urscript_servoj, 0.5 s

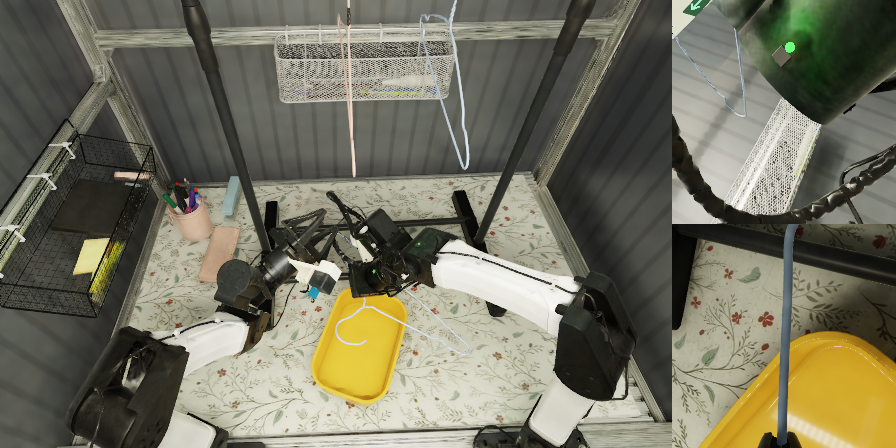R joints 45 99 80 -41 -5 35, 291 15 151, 27 43 -86, 26 -90 -36, 3. L joints -25 83 32 75 28 65, 328 69 317, 54 -76 35, 1 -41 -91, 46. Camera -133 51 871, 64 0 -77, -3 -100 -3
servoj([0.7880, 1.7248, 1.3958, -0.7179, -0.0893, 0.6055]) # right
rq_move(246) # right
servoj([-0.4283, 1.4534, 0.5623, 1.3014, 0.4888, 1.1316]) # left
rq_move(127) # left

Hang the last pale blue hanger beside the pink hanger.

servoj([0.7761, 1.6971, 1.4064, -0.7902, -0.1049, 0.5909]) # right
rq_move(255) # right
rq_move(126) # left
